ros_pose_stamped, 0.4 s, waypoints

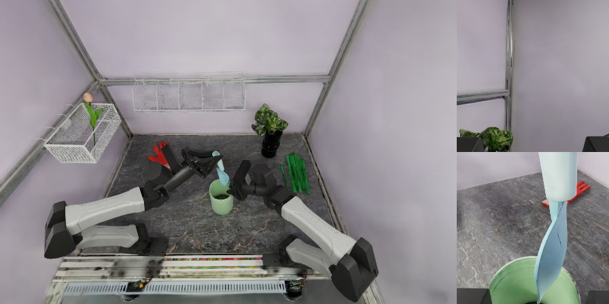R 201 -55 172, 33 85 -42, 93 -37 -1, 23. L 226 -10 371, 55 -75 37, -81 -58 2, 21. Camera -180 -79 875, 64 5 -77, 7 -100 -1
right_pose: {position: {x: 0.2012, y: -0.0548, z: 0.1725}, orientation: {x: -0.699, y: -0.470, z: -0.444, w: 0.307}}
right_gripper: {position: 0.0226}
left_pose: {position: {x: 0.2258, y: -0.0095, z: 0.3711}, orientation: {x: 0.505, y: -0.249, z: 0.733, w: 0.382}}
left_gripper: {position: 0.0210}

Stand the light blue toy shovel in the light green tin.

right_pose: {position: {x: 0.2003, y: -0.0558, z: 0.1797}, orientation: {x: -0.689, y: -0.472, z: -0.452, w: 0.314}}
right_gripper: {position: 0.0222}
left_pose: {position: {x: 0.2181, y: -0.0141, z: 0.3771}, orientation: {x: 0.503, y: -0.252, z: 0.730, w: 0.387}}
left_gripper: {position: 0.0000}
